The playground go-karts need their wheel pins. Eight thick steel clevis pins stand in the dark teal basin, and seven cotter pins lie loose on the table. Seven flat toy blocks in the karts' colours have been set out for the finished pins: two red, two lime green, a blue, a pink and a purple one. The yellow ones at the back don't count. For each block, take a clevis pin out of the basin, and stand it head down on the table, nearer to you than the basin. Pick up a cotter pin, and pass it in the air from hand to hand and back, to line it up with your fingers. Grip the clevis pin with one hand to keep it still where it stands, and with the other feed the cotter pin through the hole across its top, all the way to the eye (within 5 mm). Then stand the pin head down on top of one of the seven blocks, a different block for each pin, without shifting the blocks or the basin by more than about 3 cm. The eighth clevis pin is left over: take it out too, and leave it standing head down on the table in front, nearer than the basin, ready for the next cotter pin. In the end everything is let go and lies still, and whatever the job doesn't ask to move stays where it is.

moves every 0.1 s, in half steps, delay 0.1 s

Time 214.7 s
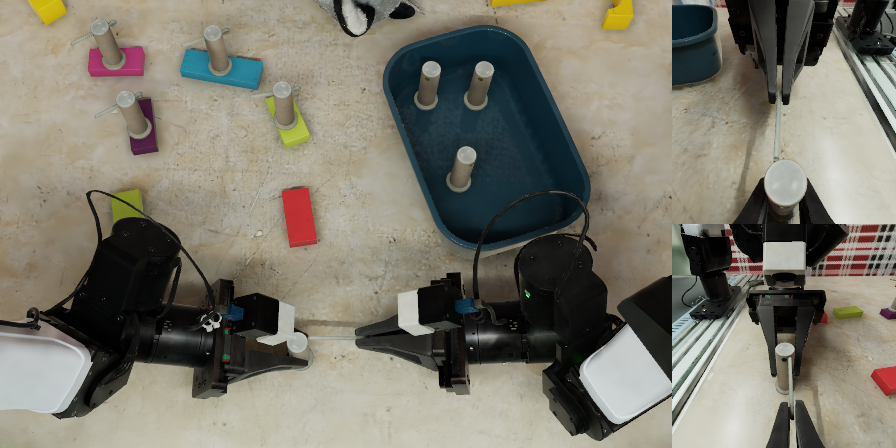C568 R507697301402520502502499600003 L494705300590543497497499400020

R498502494
R498502494
R497500492
R497500492
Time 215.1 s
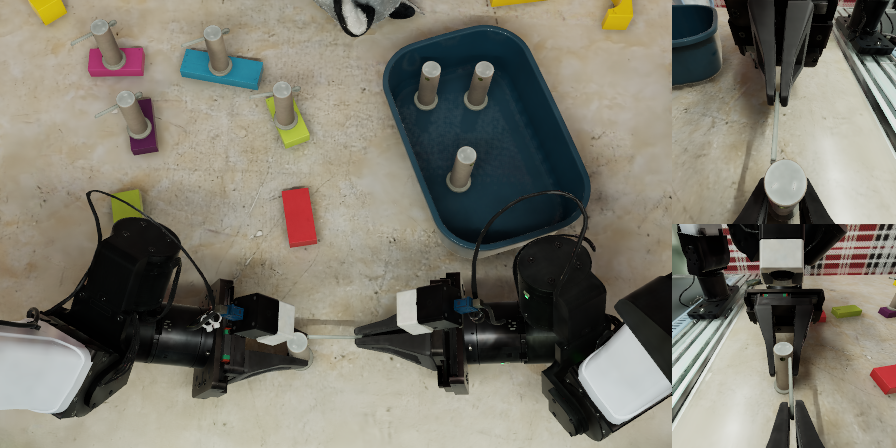C568 R507697301402521503503499600003 L494705300590543497497499400020

R497500492
R499500492
R499500492
R499500492
R499500492
R499500494
R499500494
R499500494
R499500494
R499500494
R499500494
R499500494
R499500494
R499500494
R499500494
R509500493
R519500492
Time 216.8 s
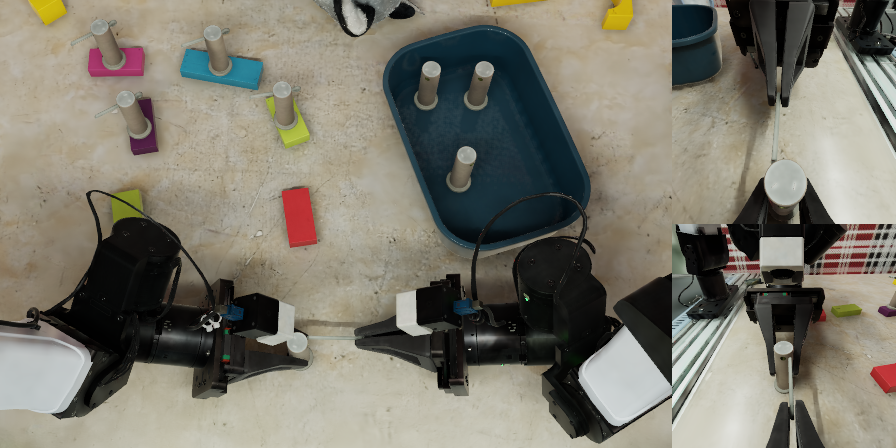C568 R507697301402521503503500600003 L494705300590543497497499400020

R518500495
R515498511504506500498
R510494523506510499498
R508496529508514499498
